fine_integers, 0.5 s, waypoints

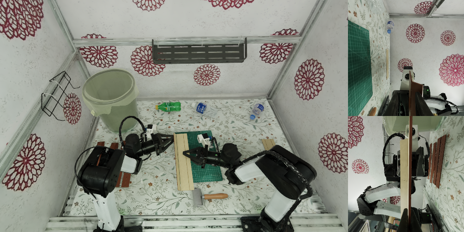R 269 2 170, 26 97 0, 0 0 -100, 2. L 354 61 164, 31 -95 0, 0 0 100, 23. Camera -104 68 878, 64 -3 -77, -7 -100 -2
26853,188,16995,-15605,2069,-2079,202,35388,6071,16357,15546,2479,2481,2312

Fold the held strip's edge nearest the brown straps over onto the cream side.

26798,205,17008,-15613,2052,-2040,0,34288,4662,16119,15582,2124,2092,2274
